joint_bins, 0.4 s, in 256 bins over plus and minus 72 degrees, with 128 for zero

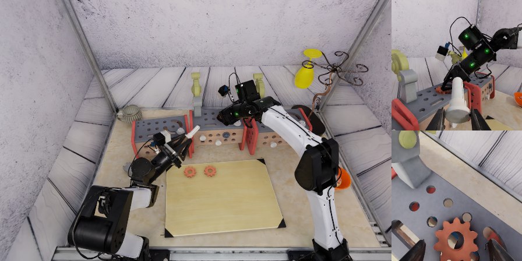R joints 28 129 123 -40 -10 -10, 525 -8 190, 54 46 -71, 65 -76 0, 66. L joints -9 85 21 81 35 -16, 336 149 256, 66 -71 25, -74 -66 8, 26. Camera -125 94 848, 65 2 -76, 1 -100 -2

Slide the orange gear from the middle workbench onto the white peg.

128 128 128 128 128 128 178 128 128 128 128 128 128 26
